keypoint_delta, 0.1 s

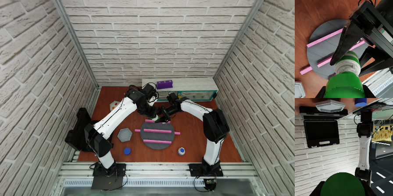R 51 699 388, -90 21 -39, 39 -4 -92, 44. L 25 645 383, 36 93 12, 84 -26 -47, 44. Camera 879, 0 78 63, 100 0 0

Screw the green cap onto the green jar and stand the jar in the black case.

R500500500502500496498500505 L503498499498499503520495495
